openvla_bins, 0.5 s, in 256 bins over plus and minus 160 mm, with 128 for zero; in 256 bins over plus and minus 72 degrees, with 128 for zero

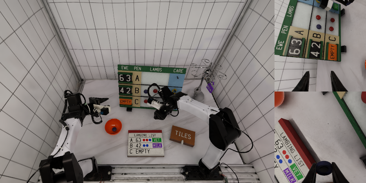R 126 159 881, -38 53 76, 55 -53 64, 28. L -178 66 793, 70 -24 67, 6 96 27, 37. Camera 885, -1 -65 -76

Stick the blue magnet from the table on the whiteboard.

123 92 92 146 83 159 57 222 118 119 158 168 166 136
